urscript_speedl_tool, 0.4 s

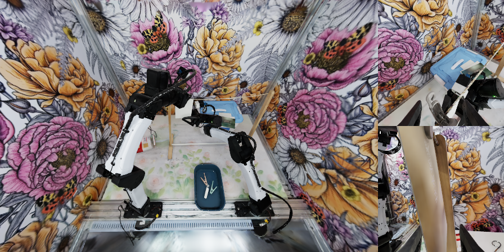R -30 475 479, -92 -34 -20, -24 9 97, 46. L -17 321 476, 54 37 75, 76 15 -63, 53. Camera 795, 0 76 65, 100 0 0

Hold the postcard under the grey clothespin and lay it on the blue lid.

speedl(in_tool([-0.003, 0.002, -0.002, 0.00, 0.00, 0.00]), a=5) # right
rq_move(131) # right
speedl(in_tool([-0.002, 0.002, 0.003, 0.00, 0.00, 0.00]), a=5) # left
rq_move(110) # left
